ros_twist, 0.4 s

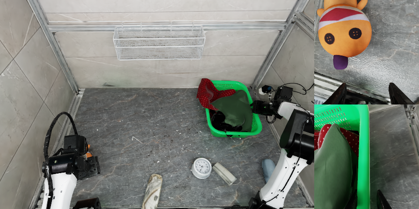R 513 -462 85, 66 16 -74, -4 -97 -25, 27. L 153 341 140, 27 12 -95, 32 -95 -3, 63. Camera -118 61 860, 65 0 -76, -1 -100 -1

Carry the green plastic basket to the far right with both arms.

right_twist: {linear: {x: -0.208, y: 0.057, z: 0.077}, angular: {x: -0.23, y: 0.26, z: -0.04}}
right_gripper: {position: 0.039}
left_twist: {linear: {x: -0.084, y: 0.144, z: -0.014}, angular: {x: 0.11, y: -0.03, z: 0.12}}
left_gripper: {position: 0.064}
